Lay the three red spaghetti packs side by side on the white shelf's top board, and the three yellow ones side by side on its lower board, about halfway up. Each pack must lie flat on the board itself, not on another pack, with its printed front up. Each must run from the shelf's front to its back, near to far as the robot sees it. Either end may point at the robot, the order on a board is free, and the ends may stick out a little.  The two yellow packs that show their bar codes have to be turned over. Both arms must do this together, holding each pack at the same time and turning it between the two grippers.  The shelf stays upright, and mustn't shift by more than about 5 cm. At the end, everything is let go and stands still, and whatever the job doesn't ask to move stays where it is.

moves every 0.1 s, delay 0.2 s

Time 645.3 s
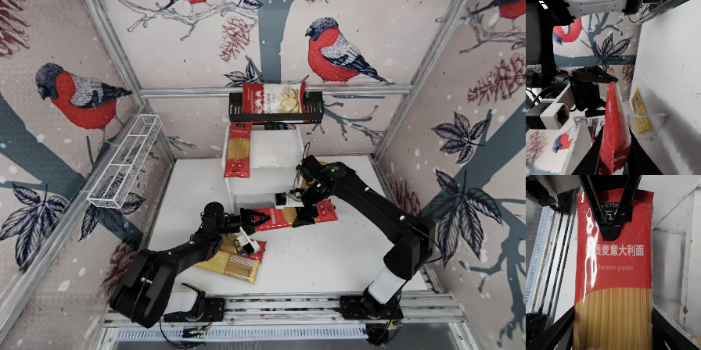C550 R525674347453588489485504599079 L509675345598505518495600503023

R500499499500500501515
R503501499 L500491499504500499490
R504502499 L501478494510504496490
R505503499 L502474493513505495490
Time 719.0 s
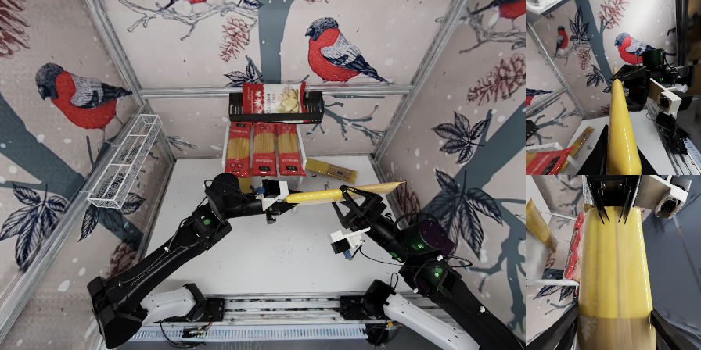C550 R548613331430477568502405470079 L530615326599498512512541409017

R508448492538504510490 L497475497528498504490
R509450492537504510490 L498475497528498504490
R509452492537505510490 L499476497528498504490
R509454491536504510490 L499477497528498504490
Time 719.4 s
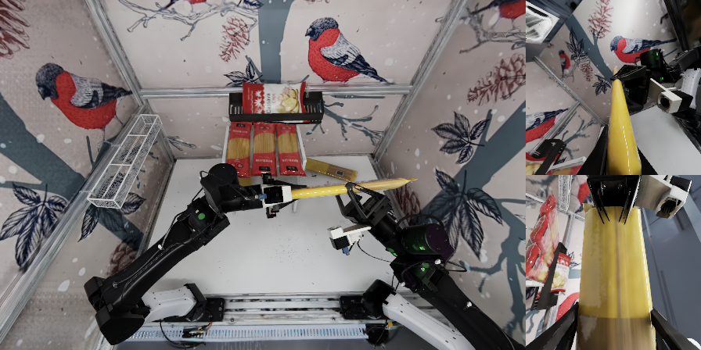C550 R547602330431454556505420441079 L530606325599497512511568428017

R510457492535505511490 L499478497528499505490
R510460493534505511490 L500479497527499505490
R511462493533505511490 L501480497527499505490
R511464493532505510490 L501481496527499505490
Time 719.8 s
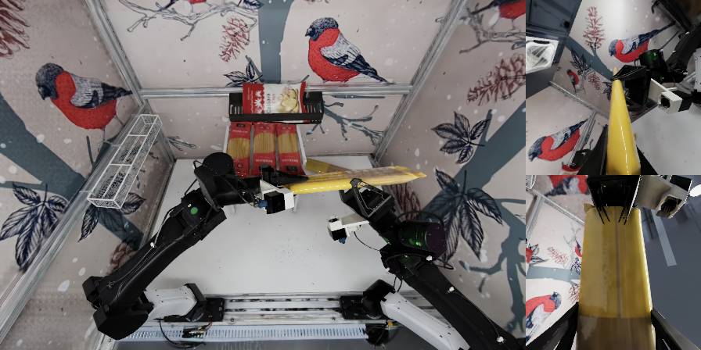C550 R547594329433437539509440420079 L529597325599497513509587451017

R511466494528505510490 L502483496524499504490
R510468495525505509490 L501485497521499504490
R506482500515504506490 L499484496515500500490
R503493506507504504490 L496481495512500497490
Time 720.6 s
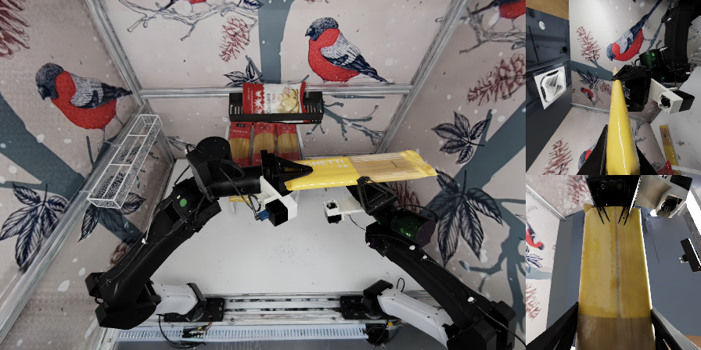C550 R546587327432428516511468406093 L530590324599498512505598479017

R509512521492504504500 L485460490524498489490
R512511520492505506500 L484459489527498489490
R514507519492505507500 L484460489525498489490
R515504517493505508500 L484459488520499488490
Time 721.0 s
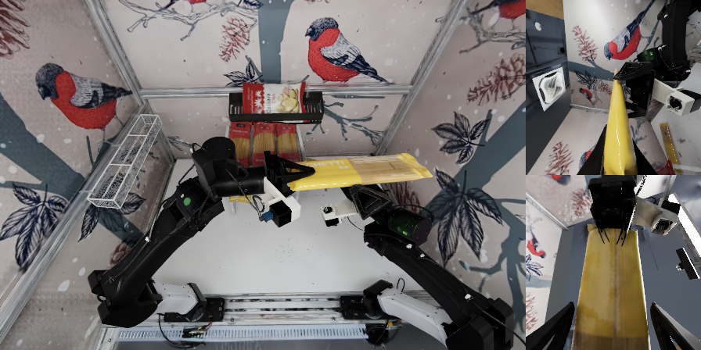C550 R544591327428432515511468406094 L531592326599499513503599486017

R517504517493505508500 L483459487516500488490
R517505518492505508500 L483459487514500487490
R517505518492505509500 L483459487513501487490
R515503518492504509500 L483459487512501487490
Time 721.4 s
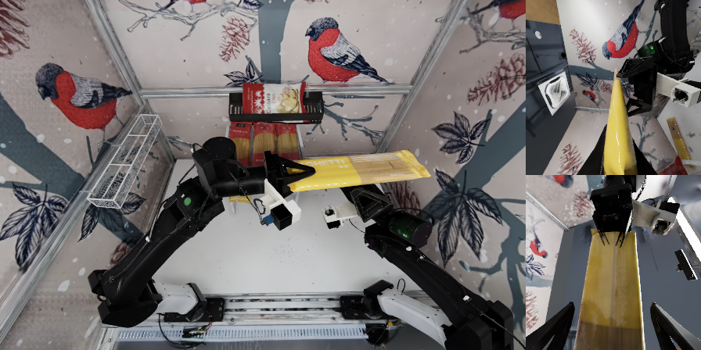C550 R546593326428432515510468406094 L531592326599499514502600493017

R513501518492504509500 L483459487512501487490
R512499519492504509500 L484460486512501488490
R512499520492505509500 L486463487511501489490
R512499521492505509500 L489471491509501491490
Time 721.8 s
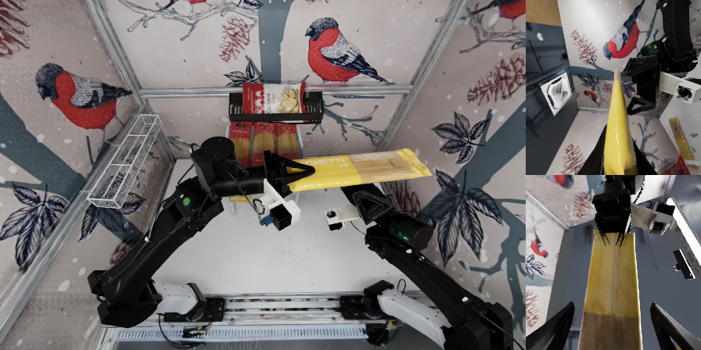C550 R546594326428432515510469406094 L530589325599496513505600496017

R511499521491505509500 L495483497506500494490
R511499521492505508500 L502496504502499497490
R510497518493505508500 L507506508
R510495515494505508500 L508511510497498502490
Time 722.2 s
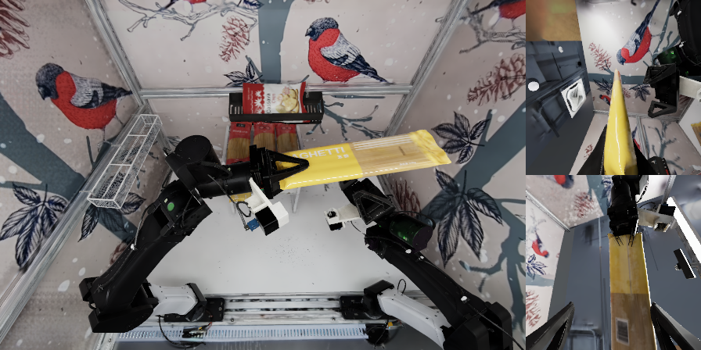C550 R547595328429432517510466407094 L525578320598484509516599507017

R509494509496504507500 L508513510496498503490
R507495506497503506500 L508513510496498503490
R504497504498502504500 L507512509496498503490
R502498502 L505509507497498502490
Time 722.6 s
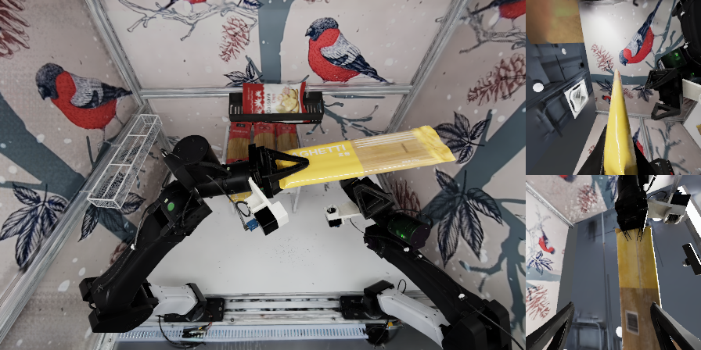C550 R549594330433429522509463408094 L526579321598485510515599506017

L502504503
hold
L498498497
L498498497
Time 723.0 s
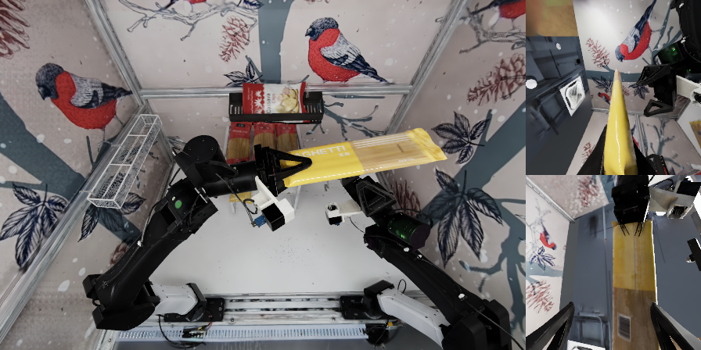C550 R550594331435428524509462408094 L527581324598486513513599504017

L498498497
L498498497
L498498497
L498498497
L498498497
L498498496
L498498497
L498498497
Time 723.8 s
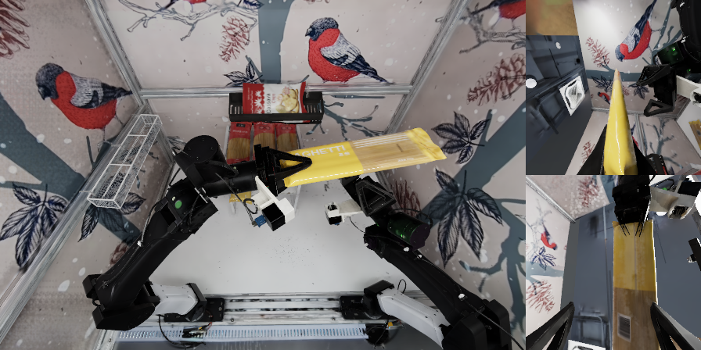C550 R550594331435428524509462408094 L527582324598487513513599504017

L498497498
L498497498
R503505509497500501500 L494500494
R506510518492500503500 L491503490501499499490
R510517530487501506500 L486510487500497501490
R514522539483501509500 L486519486499496502490
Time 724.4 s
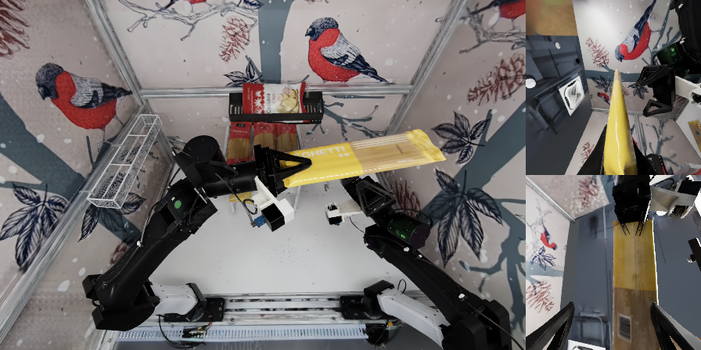C550 R550594332435428524509461408094 L526581323598486513513599504017

R516518537484502510500 L491522491498495503490
R519516537484502512500 L494528497497494505490
R522514536484502513500 L496532501496492506490
R522514534485502513500 L497534504496492507490
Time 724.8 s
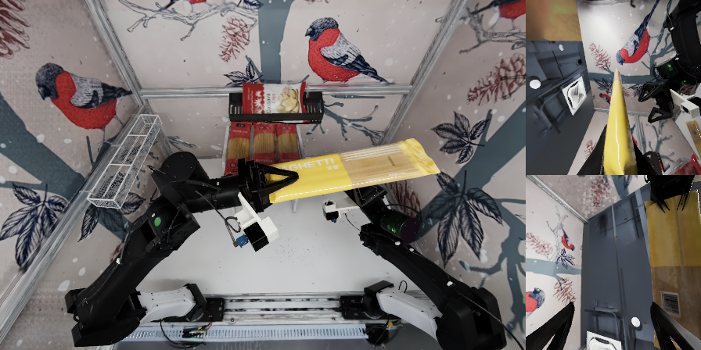C550 R552603344439431539510445417094 L519584314598486514514599504017

R523516537484502513500 L495536503495492507490
R523517537484501514500 L493535502496492507490
R522516535485501514500 L494532501497492506490
R522519535484501514460 L493532501497492506490
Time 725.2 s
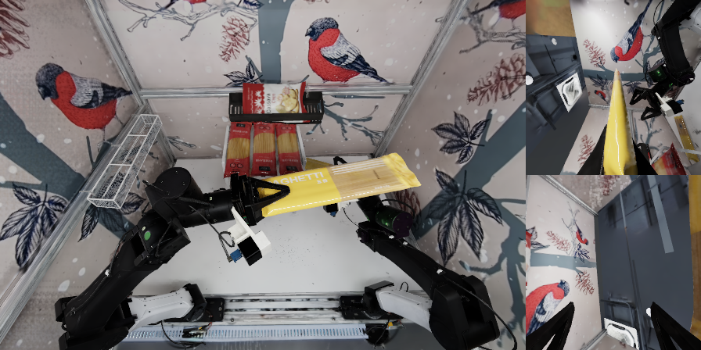C550 R556608354445433550513434426094 L516591312598491519509600500017

R523519534484502514460 L493533501498492505490
R523517532485502514460 L494532503498492505490
R524520535484502514460 L493534504498492506490
R524523537483502514460 L493534505498492506490
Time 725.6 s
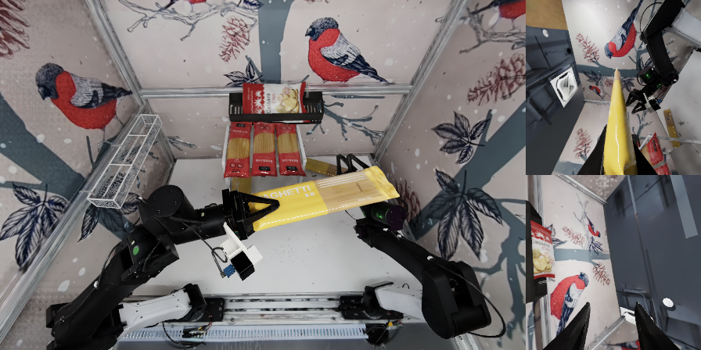C550 R561615366453438562520423439036 L510600309597496526505600497017

R523522536484502513474 L494532505498492506490
R523521536484501514492 L494534505498492506490
R523520536484501515500 L494535507498492506490
R522516533486502514500 L495534508498492506490
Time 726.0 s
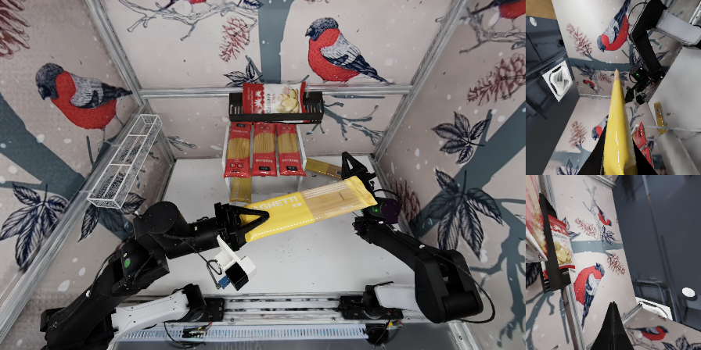C550 R565623375458445573525416451000 L506607308595500531502600494017

R522515534486502515500 L495535510498491506490
R523515534486502515500 L495536510498490506490
R522513532487502515500 L496533511498491505490
R523516533486502515500 L495535513497489506490
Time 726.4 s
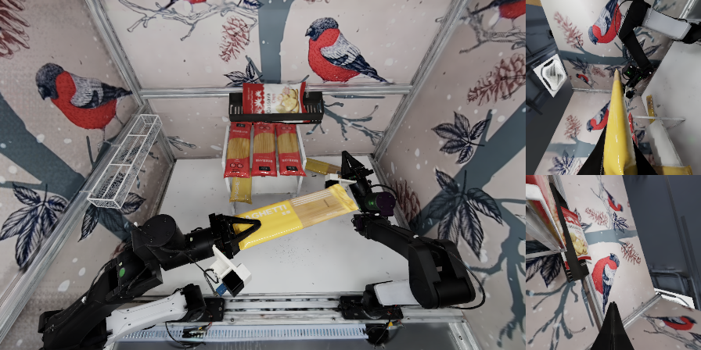C550 R570631385465454582533412465000 L501617309592505538498600492017

R522518533485502516500 L493534515498488505490
R521516530487502514500 L495530515498489504490
R522519531486502515500 L495533517498488505490
R522520533486502516500 L494533519498487505490
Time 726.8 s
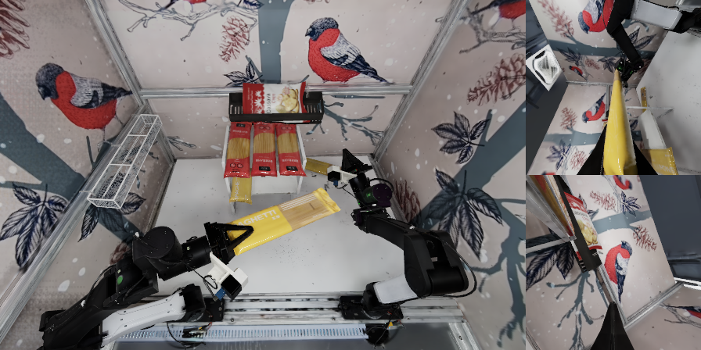C550 R574638395471465589542412479000 L496626310588510546494599490017

R521516530488502515500 L495528517498489504490
R521519530487502515500 L495528519499488504490
R522520531486502516500 L495528521499486504490
R520516528488502515500 L496524521500487503490
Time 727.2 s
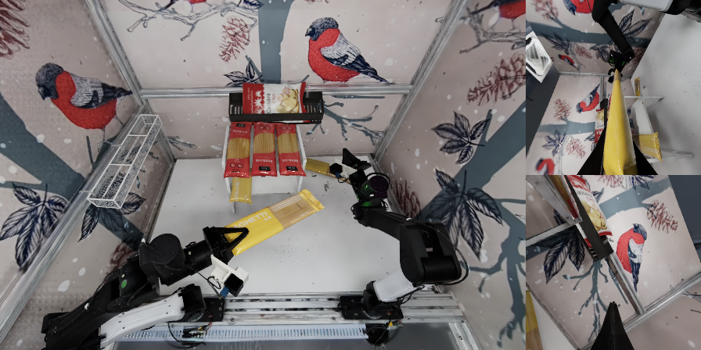C550 R579647404476478594553415493000 L492636314581516556490599487017

R520520529487502515500 L495522524501485502490
R520523530486502516500 L494519527502484501490
R519519527488502514500 L495515525502485500490
R520522528486503515500 L496512528503484499490
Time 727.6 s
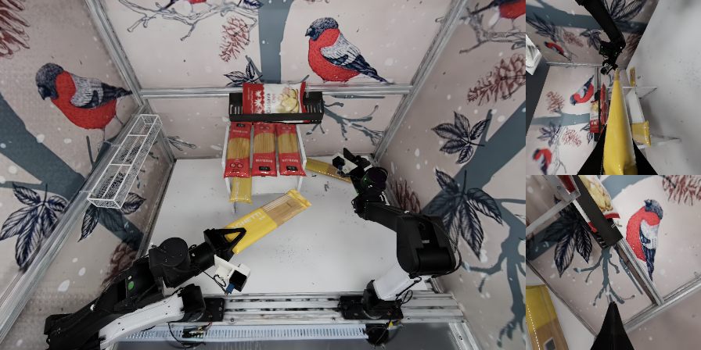C550 R583653411479488597561421504000 L489643319574520564487598484017

R520524529486503516500 L497508530505483498490
R518520526488502515500 L498504527505485497490
R519524527487503515500 L500504531506484497490
R520527528485503516500 L501504534506483497490
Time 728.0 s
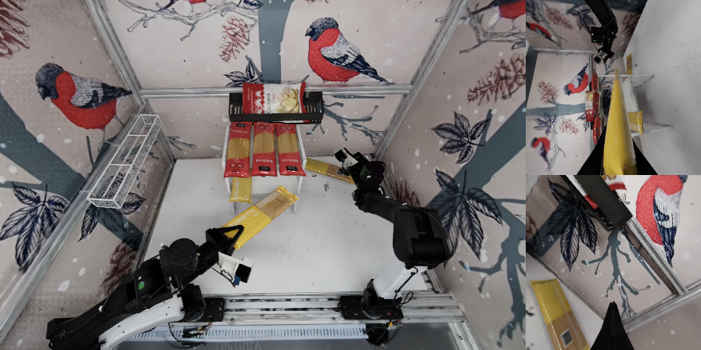C550 R587661420482501598570429513000 L486650325564522574485597483017

R517520525488502514500 L503503531506485497490
R517524525487502515500 L505505534506484498490
R517528526485502516500 L507504535507484497490
R514524524488501515500 L506501532508486497490
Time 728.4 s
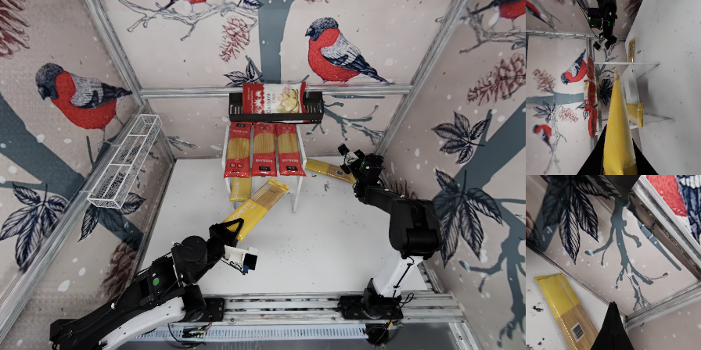C550 R593670428485516598578442521000 L486654334552521583487598483017

R514527524486501515500 L507502535508485497490
R514531524485501516500 L507502536509485496490
R512525522488501515500 L506498532509486496490
R513529521486502516500 L507499534510486495490
